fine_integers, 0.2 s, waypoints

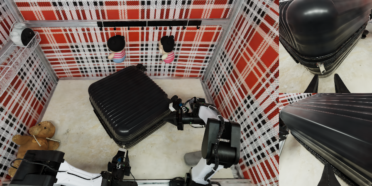R 298 -203 158, 18 92 -35, 96 -24 -13, 0. L 142 12 111, 96 -17 -23, -20 -98 -8, 27. Camera -122 -67 885, 64 0 -77, -1 -100 -1
29834,-20314,15775,-16982,-12145,-10514,0,14194,1235,11144,24018,-3229,19082,2669

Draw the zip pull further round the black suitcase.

30141,-19718,16631,-16468,-12046,-10688,0,14555,2081,11025,23864,-2891,19845,2700
